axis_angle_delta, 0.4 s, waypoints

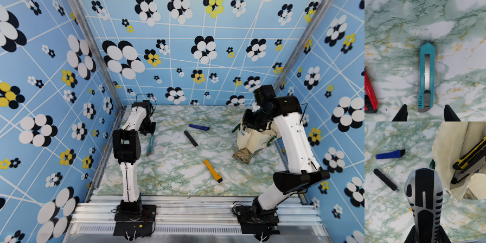R 334 -238 315, 38 10 -92, -31 -92 -23, 21. L 424 288 93, 0 0 -100, -1 -100 0, 39. Camera -120 71 885, 64 0 -77, 1 -100 0

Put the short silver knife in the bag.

right position: 5.8 -8.6 1.6; rotation: 0.29 -0.09 -0.95 33.1; gripper: 0.9
left position: 0.0 0.0 -0.4; rotation: 0.13 0.99 -0.03 0.6; gripper: 4.0
